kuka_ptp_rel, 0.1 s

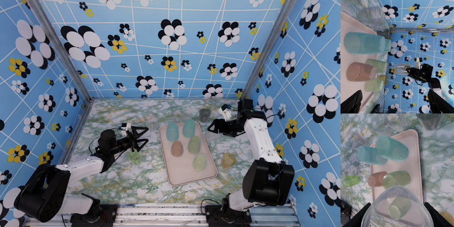R joints -10 87 77 -63 -33 -7, 336 -269 197, 34 49 -80, 11 -87 -49, 71. L joints -20 80 27 43 38 -85, 314 79 187, 51 -85 -14, 9 -11 99, 91. Camera -112 -50 876, 63 1 -77, 0 -100 -1

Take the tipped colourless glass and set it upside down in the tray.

R: PTP_REL {A1 0.91, A2 -0.53, A3 -1.56, A4 1.97, A5 -1.45, A6 2.17}
R: GRIP(30.2)
L: PTP_REL {A1 -0.04, A2 0.16, A3 -0.14, A4 0.68, A5 -0.23, A6 -0.49}
